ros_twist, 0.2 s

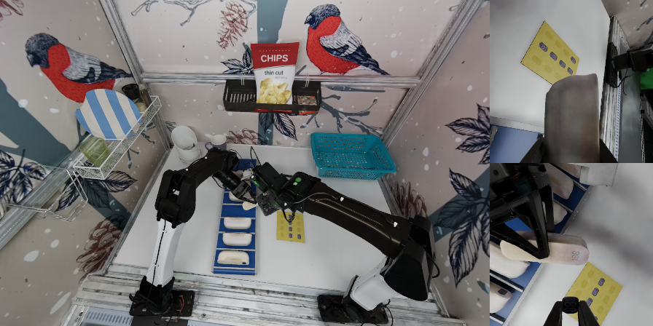R 281 -48 194, 50 12 -86, 48 -86 15, 12. L 328 9 117, -43 -74 -51, -62 -17 77, 38. Camera -102 9 802, 68 4 -73, 3 -100 -3

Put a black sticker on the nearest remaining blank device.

right_twist: {linear: {x: 0.018, y: 0.000, z: -0.037}, angular: {x: -0.02, y: 0.03, z: 0.03}}
right_gripper: {position: 0.007}
left_twist: {linear: {x: 0.002, y: -0.001, z: 0.001}, angular: {x: 0.00, y: -0.04, z: 0.00}}
left_gripper: {position: 0.026}
